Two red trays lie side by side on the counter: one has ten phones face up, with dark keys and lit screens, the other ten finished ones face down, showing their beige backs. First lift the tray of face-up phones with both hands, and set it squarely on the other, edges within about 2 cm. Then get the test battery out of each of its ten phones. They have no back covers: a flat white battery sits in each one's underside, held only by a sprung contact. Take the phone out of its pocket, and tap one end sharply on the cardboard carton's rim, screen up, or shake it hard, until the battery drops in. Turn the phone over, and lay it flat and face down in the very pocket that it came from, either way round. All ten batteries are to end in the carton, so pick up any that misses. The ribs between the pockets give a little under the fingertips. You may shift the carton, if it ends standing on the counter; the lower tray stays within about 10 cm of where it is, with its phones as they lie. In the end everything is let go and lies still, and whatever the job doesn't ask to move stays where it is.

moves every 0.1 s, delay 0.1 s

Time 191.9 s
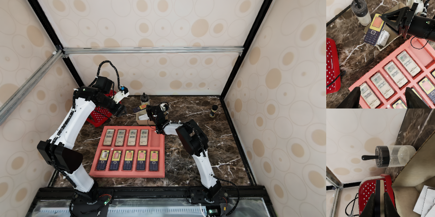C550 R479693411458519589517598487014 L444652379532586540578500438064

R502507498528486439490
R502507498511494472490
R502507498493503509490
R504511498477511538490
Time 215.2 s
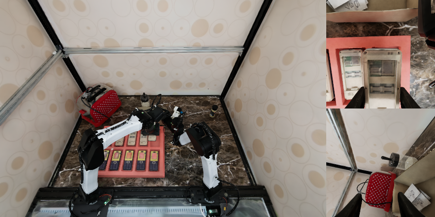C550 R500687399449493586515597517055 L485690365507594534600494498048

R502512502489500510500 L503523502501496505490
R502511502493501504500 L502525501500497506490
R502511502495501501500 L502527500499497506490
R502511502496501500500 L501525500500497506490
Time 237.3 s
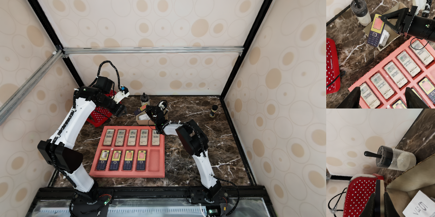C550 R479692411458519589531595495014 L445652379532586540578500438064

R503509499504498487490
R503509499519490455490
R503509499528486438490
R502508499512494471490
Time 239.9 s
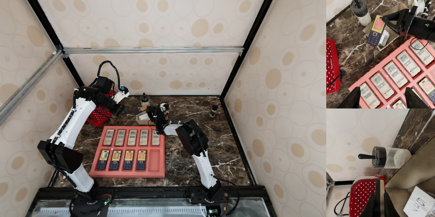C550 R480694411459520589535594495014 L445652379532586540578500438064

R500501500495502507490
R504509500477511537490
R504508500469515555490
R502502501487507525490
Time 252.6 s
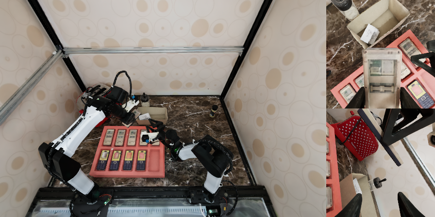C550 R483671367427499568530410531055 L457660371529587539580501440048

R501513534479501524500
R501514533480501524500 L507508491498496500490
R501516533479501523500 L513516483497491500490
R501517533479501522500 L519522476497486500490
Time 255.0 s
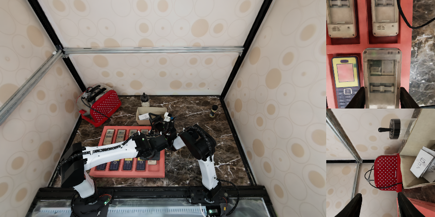C550 R484689388438495578500600506055 L486693331507594533600493498048

R500506501 L502517496501497505490
R500506500 L501517496502497505490
R500503500 L500516497502497505490
L501516497502497505490
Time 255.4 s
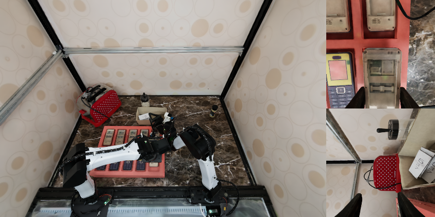C550 R484690388438497578500600504055 L488695328507594533600493499048

L500515498502497505490
L498514500502498505490
L497512501502498505490
L496510502502498504490
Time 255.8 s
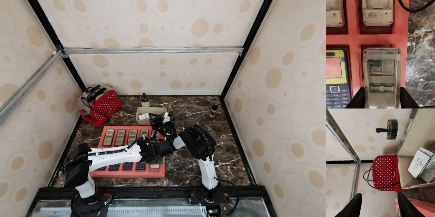C550 R484690388438497578501600504055 L490696327507594533600493499048

L495511502501498505490
L495511502501498505490
L495510502501498505490
L495509502501498504490
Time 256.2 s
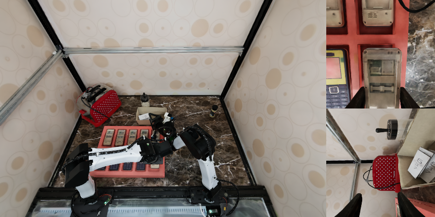C550 R484690388438497578501600504055 L490697327506594533600494500048

L496506501501499503490
L497502500
hold
hold
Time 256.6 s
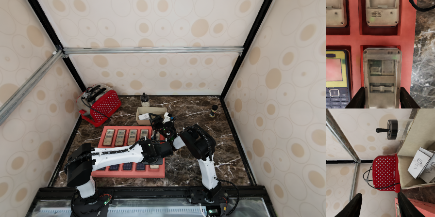C550 R484690388438497578501600504055 L489698327503594534600496501048

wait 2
L499500499
L499500498
L499500498
hold
L498507499499500503490
L498513499498500505490
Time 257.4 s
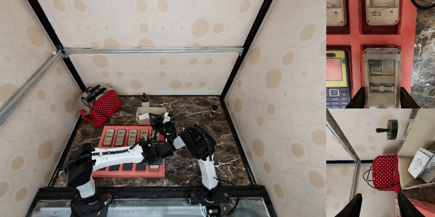C550 R484690388438497578501600504055 L489699327503594534600497501048

L498512499498500504490
L499506499
L500498499500500500514
L500497499
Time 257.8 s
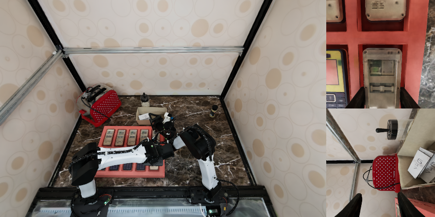C550 R484690388438497578501600504055 L488703327499594533600501501049

L500497499
L500497499500500499496
L500497499
L500497500
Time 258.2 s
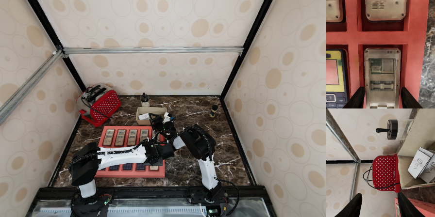C550 R484690388438497578501600504055 L488703327499594533600501501051

L500497500
L500497500
L500497500
L500485500
L500473500
L488474501
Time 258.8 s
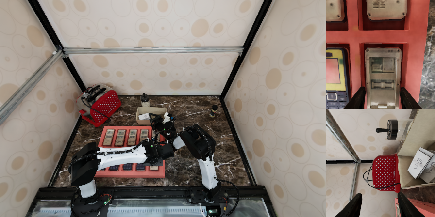C550 R484690388438497578501600504055 L488701327498595533600502501050

L475482501
L474493500
L471502501499501502512
L475505503500501501512
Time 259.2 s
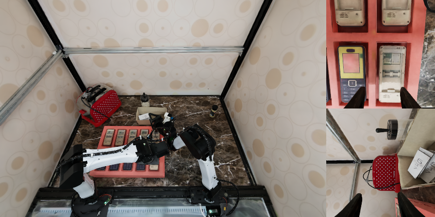C550 R484690388438497578501600504055 L483694326501594534600499502052

L475506502500502500507
L485502504
L491503504
L494506504
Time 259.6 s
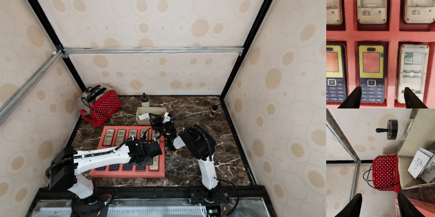C550 R484690388438497578501600504055 L474695326499594533600500502061

L492509503
L493507504
L495506504
L496505504
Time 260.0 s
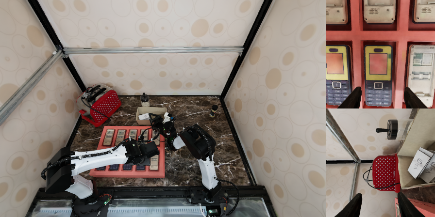C550 R484690388438497578501600504055 L471697326498594533600501502061

L496506504
L496505503
L499504503
L501503503
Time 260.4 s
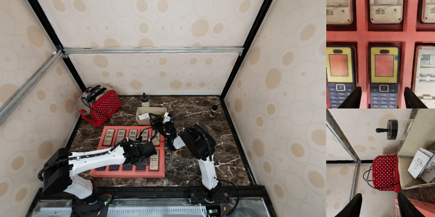C550 R484690388438497578501600504055 L468698326499594534600501502061

L503503502
L502503502
L502503502
L502503502
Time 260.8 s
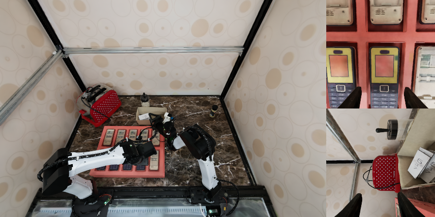C550 R484690388438497578501600504055 L469698326499594534600500502061

L502502501
L502501500
hold
hold
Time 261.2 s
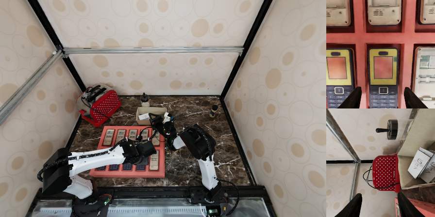C550 R484690388438497578501600504055 L469698327500594534600499500061

hold
hold
L500504500500499500500
L500509500500498500500
L501513501
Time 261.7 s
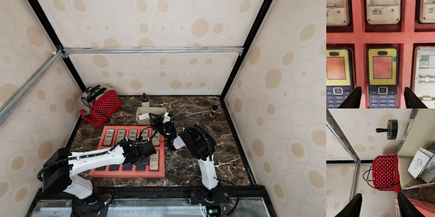C550 R484690388438497578501600504055 L469699327501594533600499500061

L503515502
L504518502
L503521502
L502521501
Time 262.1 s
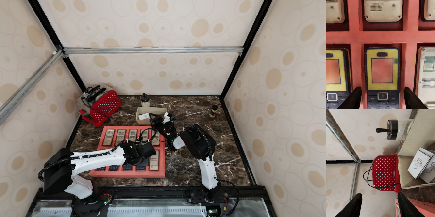C550 R484690388438497578501600504055 L469702327502594534600498500061

L501524501
L501528501
L501532501
L501531500499498502476
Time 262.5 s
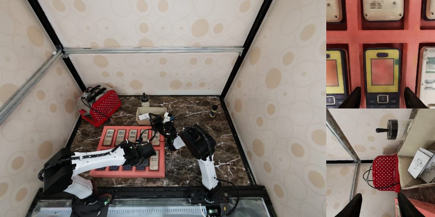C550 R484690388438497578501600504055 L469703327502594534600498500061

L499530500499498502476
L503515501499498501487
L504501500498498500490
L504489499497499501490
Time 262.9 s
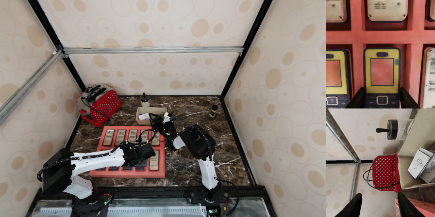C550 R484690388438497578501600504055 L468703327501593536600499500048

L504477499498499501490
L504467499
L500461509
L495461516499501502490
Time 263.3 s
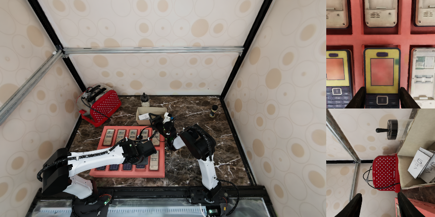C550 R484690388438497578501600504055 L470696327502594535600497500048

L491472523499508502490
L490482525499516503490
L491489529499522503490
L495488534500525502490
